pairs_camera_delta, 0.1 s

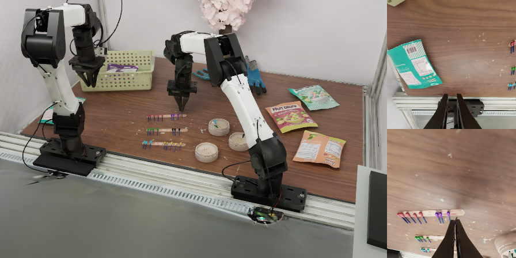R -42 -76 1533, -6 84 54, 100 8 -2, 5. L -345 -154 1463, 2 81 59, 95 17 -26, 15. Camera 828, 0 -83 -56

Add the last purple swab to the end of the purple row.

R: position x=+0 y=+8 z=+8 rotation rx=-0.5 ry=+0.7 rz=-0.1 grip=-2 | L: rotation rx=-0.1 ry=+0.0 rz=+0.0 grip=+1
